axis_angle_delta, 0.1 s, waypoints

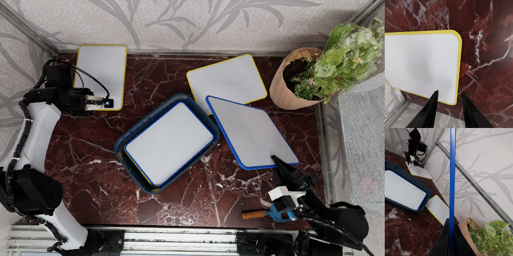R 281 -247 291, 81 57 -9, 47 -56 68, 5. L 498 353 58, 25 -1 -97, -97 1 -25, 38. Camera 252 -37 828, 20 0 -98, 2 -100 0

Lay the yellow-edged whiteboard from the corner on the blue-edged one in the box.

right position: 0.0 0.0 0.0; rotation: 0.04 -0.43 0.90 0.3; gripper: 0.0
left position: 0.0 0.5 -0.8; rotation: 0.62 0.46 0.64 1.1; gripper: 3.9
